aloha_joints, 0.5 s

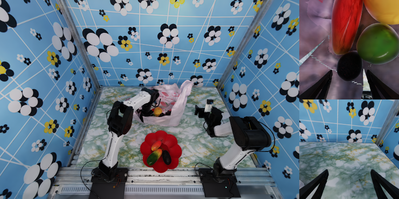R joints -1 98 25 59 0 -1, 423 -312 115, 97 -2 -24, -2 -100 2, 92. L joints -31 125 105 -74 -13 11, 364 129 78, 4 24 -97, -68 -71 -20, 77. Camera -136 78 842, 65 0 -76, 0 -100 0
[-0.547, 2.183, 1.831, -1.299, -0.230, 0.190, 0.84, -0.010, 1.713, 0.443, 1.031, 0.007, -0.015, 1.00]

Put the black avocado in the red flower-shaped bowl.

[-0.538, 2.197, 1.771, -1.202, -0.202, 0.202, 0.83, -0.010, 1.713, 0.443, 1.031, 0.007, -0.015, 1.00]
